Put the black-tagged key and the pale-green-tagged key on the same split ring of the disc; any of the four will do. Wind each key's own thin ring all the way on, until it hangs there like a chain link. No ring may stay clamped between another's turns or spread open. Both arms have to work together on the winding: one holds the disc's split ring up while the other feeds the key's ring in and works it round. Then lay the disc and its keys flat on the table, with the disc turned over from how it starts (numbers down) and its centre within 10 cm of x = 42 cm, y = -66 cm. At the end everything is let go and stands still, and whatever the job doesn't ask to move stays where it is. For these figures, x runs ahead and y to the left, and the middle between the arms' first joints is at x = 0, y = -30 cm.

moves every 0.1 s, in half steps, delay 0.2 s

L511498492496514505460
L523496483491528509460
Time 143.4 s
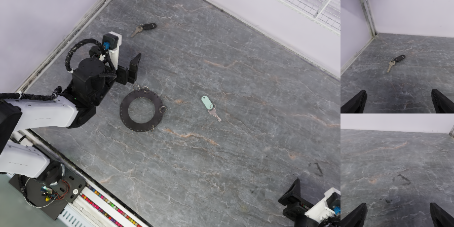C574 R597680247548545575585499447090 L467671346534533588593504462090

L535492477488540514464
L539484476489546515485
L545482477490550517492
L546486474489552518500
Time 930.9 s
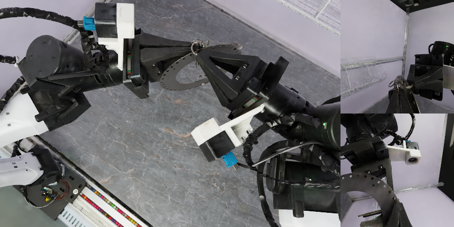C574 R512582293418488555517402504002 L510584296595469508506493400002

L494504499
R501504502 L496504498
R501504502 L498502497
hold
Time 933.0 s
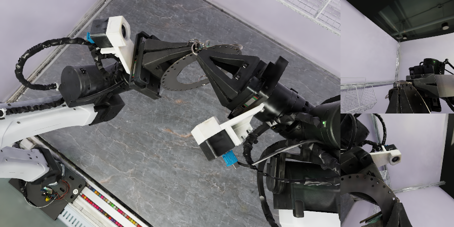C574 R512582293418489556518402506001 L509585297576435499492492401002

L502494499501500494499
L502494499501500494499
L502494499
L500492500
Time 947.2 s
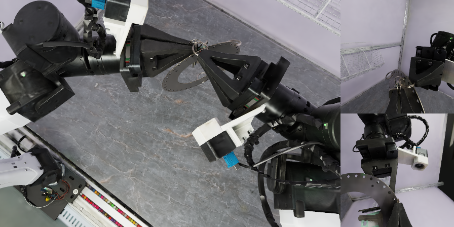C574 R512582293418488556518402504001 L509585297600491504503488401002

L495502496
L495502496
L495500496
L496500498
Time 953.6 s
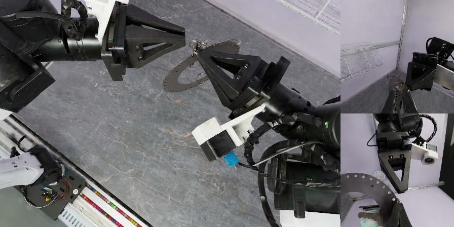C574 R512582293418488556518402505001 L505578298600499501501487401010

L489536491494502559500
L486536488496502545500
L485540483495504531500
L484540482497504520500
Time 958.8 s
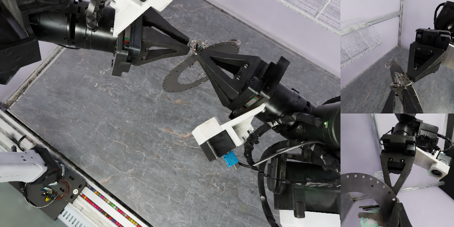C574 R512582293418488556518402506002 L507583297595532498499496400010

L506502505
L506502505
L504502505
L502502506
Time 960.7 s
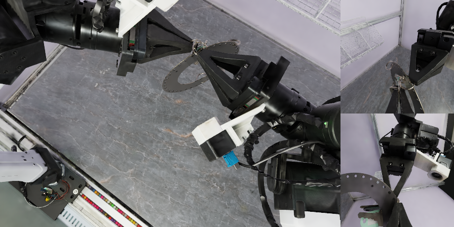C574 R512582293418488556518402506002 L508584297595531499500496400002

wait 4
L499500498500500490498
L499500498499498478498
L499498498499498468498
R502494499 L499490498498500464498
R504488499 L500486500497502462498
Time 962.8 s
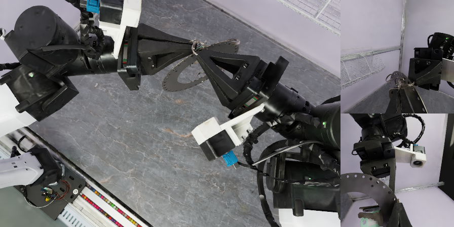C574 R512582293418488556518402505002 L509585298599485502501494400002

hold
hold
hold
L501500502502502489498
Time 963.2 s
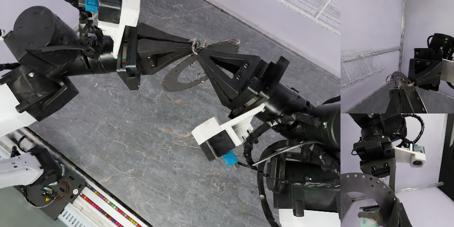C574 R512582293418488556518402504001 L509584297599484501501494400002

L503500500501502477498
L503500500499504468498
L503492500500504463498
R499496498 L503488498499506458498
R499494498 L502486496499506458498
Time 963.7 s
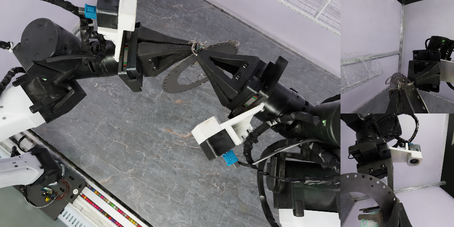C574 R512583293418489556518402507001 L509586298597475500499494400002

R498494497 L499486496498506457498
R499494496 L498486497496506458498
R500494497 L496486495495506456498
R500494497 L495486496495504456498
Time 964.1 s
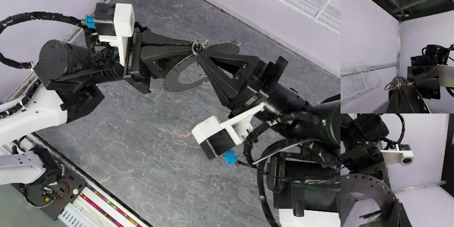C574 R512583293418489556518402507001 L510586298590457497495495400002

R498496497 L495486496496502468498
R498496497 L493488498497502480498
L493490498497500490498
L496494498
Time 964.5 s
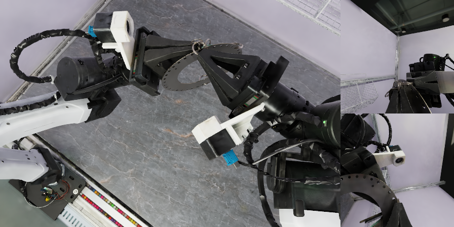C574 R512582293418488556518402506001 L510585298581441496492495400002

R500504500
R500508503 L504504502
R500508503 L506504501
R500506503 L506504501
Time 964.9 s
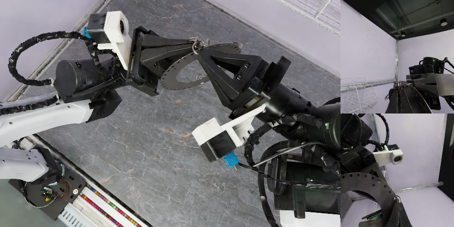C574 R512581293418488556518402504001 L509583297578438496492496400002

R500508503 L506504501
R501506502 L504504502
R501508502 L504504502
R500506503 L503504500
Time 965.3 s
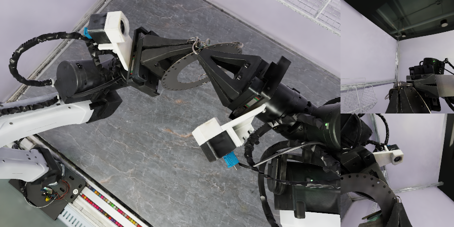C574 R512581293418488556518402505001 L509583297578438497492495400002

R500506503 L503504500
R500506503 L503504500
R501506502 L503504500
R501506502 L503504500500502503514
R501506502 L503502500500502503508
R500504503 L501502502500500503505
R498504501 L501502504
L501500504
L501500504
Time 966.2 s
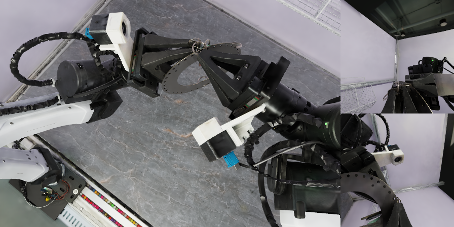C574 R512582293418488556518402505001 L510583297579438496491495401009

L498498504
L494500502
L490502503
L485506503
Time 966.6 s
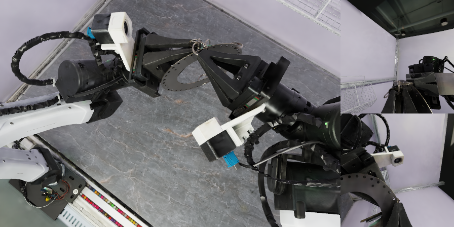C574 R512582293418488556518402506001 L510584297579439496491494401009

L481504501
L480496497503500508500
L478486497506498518500
L478480497506498528500
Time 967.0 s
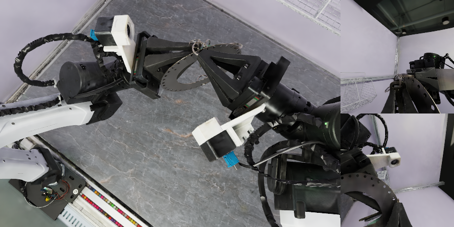C574 R512582293418488556518402506001 L510587297581441497491492401009

L483486497506498535500
L494498502506498542500
L502500506506498545500
L501500504506498545500
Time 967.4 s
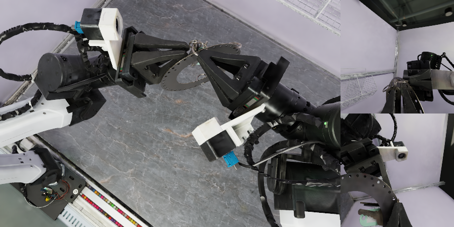C574 R512582293418489556518402506002 L506584296587451496491492401009

L500498503506498545500
L498500501506498545500
L497502502506498545500
L494504502506498545500
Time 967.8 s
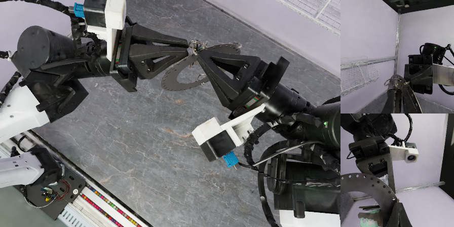C574 R512582293418489556518402506002 L507583296596471496493492401009

L493504500507498547500
L492504499507498547500
L490504500509498546500
L495516504505498548500
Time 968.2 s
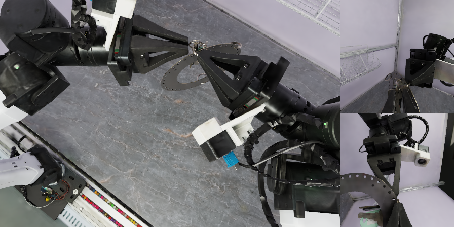C574 R512582293418488556518402506002 L506581296600492496495492400009

L496524505504498549500
L496522505504498549500
L492518503505496548500
L492518499505498534500
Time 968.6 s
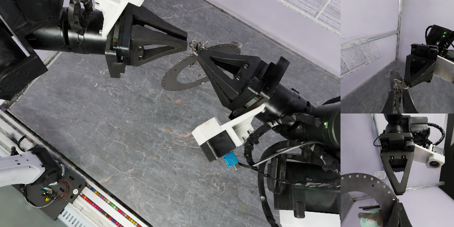C574 R512582293418488556518402506002 L506580297599513497498493400009

L492522496504500522500
L493522498502500513500
L497506500505500506500
L498494501507500500500
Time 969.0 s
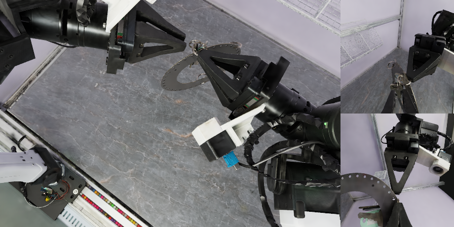C574 R512582293418488556518402506002 L505581297596529498500493400009

L501486502508500497500
L501484502509502496500
L501484502506502495500
L500490500
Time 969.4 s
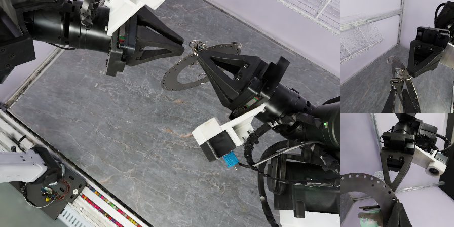C574 R512582293418488556518402506002 L505583297595533498500493400009

hold
hold
hold
L503500500
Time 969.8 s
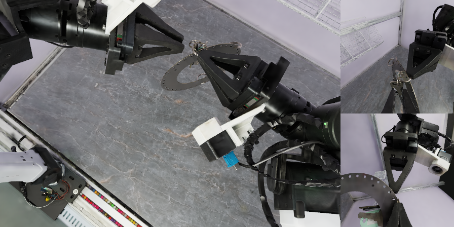C574 R512582293418488556518402506002 L505582297595532498500495400009

L506500501
L508502501
L508504501
L509504499
L509506499
L508506497
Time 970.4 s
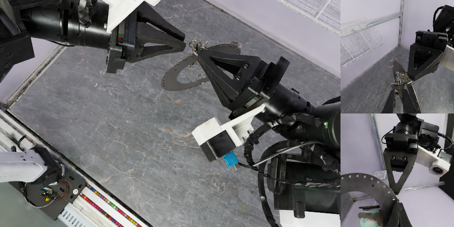C574 R512582293418488556518402506002 L505582298595531498500496400009

L506506501
L504508499
L504508499
L503508500
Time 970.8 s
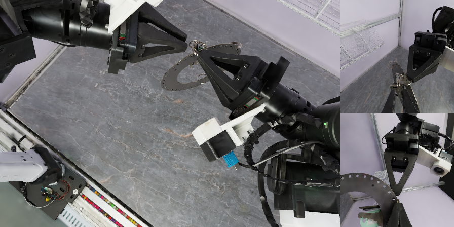C574 R512582293418488556518402506002 L506581297595530498499496400009

L503508500
L502508503
L501506502
hold
hold
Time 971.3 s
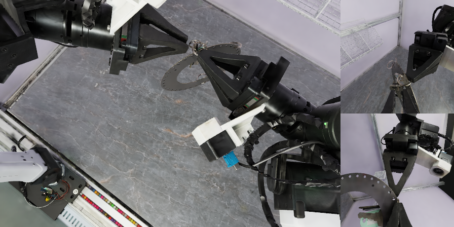C574 R512582293418488556518402506002 L506582297595531497499496400009

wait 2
L501500502
L503500500
hold
L504502499
L506502501
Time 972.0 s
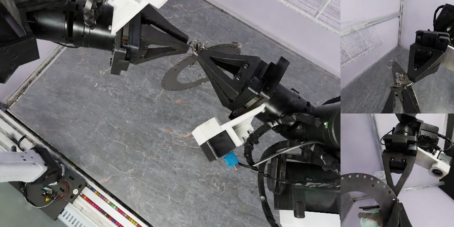C574 R512582293418488556518402506002 L506583297595531498499495400009

L506504501
L504504502
L504504502
L504502502
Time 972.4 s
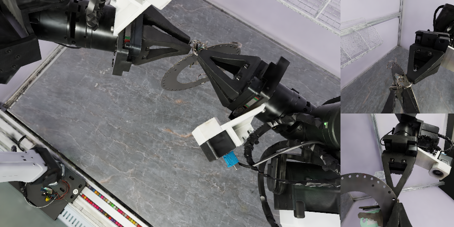C574 R512582293418488556518402506002 L507583297595531498499495400009

hold
hold
hold
hold
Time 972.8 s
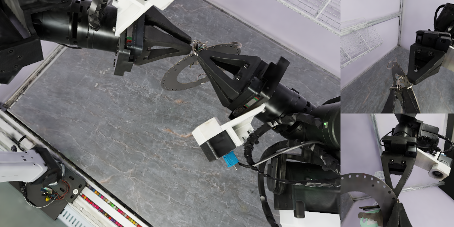C574 R512582293418488556518402506002 L508583297595531498499495400009

hold
hold
L502502499
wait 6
L500500500500500500491
L500498500500500500491
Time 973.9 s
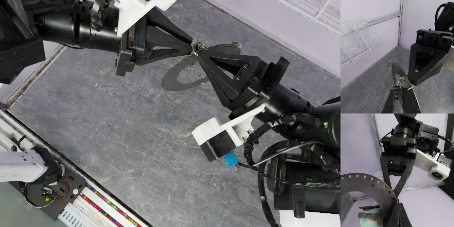C574 R512582293418488556518402506002 L508584297595531498499495400009

hold
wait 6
L500500500500498490498
L500500500500498483498
L499500498501498474499
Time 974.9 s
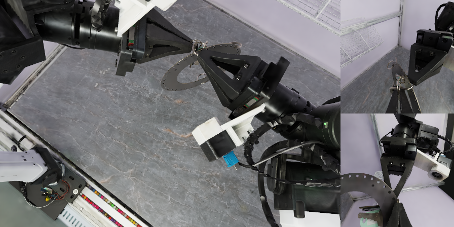C574 R512582293418488556518402506002 L508584297595531498499495400002

R499494498 L498494497500500470498
R499490496 L498490494501502467498
R499490496 L498488494500502466498
R499490496 L500486493500504466498
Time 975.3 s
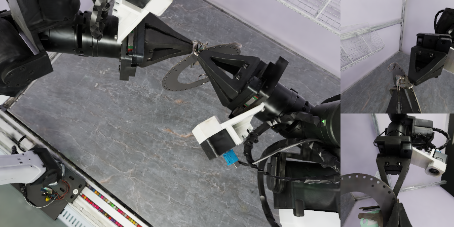C574 R512583294418489556518402507002 L508585298598521501502495400002

R499490496 L500486493500504466498
R499490496 L500486493500504466498
R496490495 L497486492501504464499
R496490495 L495484494501504464498
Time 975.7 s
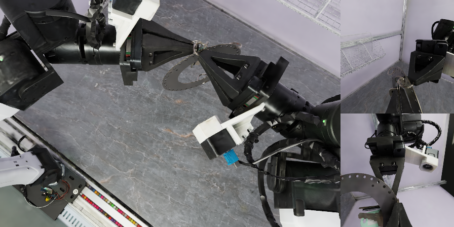C574 R513583294418489557518402507002 L509586298600508502502494400002

R496490495 L495484494501502464498
R496490495 L494484495503502473498
R496492495 L494486495503502483498
R496492495 L494486492503502490498
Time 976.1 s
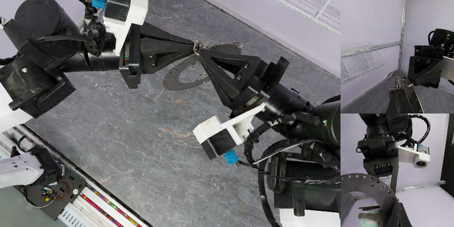C574 R513583294418489557518402506002 L509585298600490501500493400002

R498496497 L495490494502502493498
L496494495
L496496495
L496498495
